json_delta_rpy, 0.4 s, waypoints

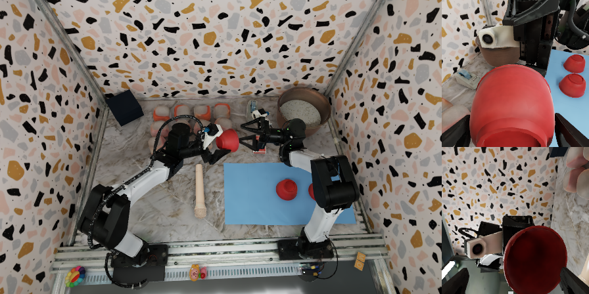R 376 -83 238, 8 100 5, -2 5 -100, 93. L 352 -11 220, 35 -89 -30, -93 -36 -1, 79. Camera -89 21 978, 49 -3 -87, -4 -100 1

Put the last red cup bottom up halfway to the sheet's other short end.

{"right": {"position": {"x": 32.6, "y": -66.4, "z": 25.8}, "rotation": {"roll": 0.5, "pitch": -1.2, "yaw": -8.2}, "grip": 1.00}, "left": {"position": {"x": -29.3, "y": -2.5, "z": -14.4}, "rotation": {"roll": 9.9, "pitch": 4.5, "yaw": 1.1}, "grip": 0.80}}
